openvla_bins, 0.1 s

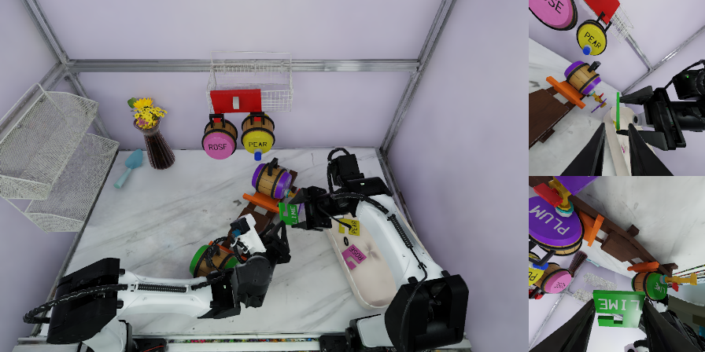R 82 103 777, -70 29 66, 7 94 -34, 57. L 32 129 730, 33 -67 66, 69 -30 -66, 29. Camera 884, 0 -64 -77

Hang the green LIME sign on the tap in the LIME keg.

128 128 128 128 128 128 44 129 127 129 128 128 128 80
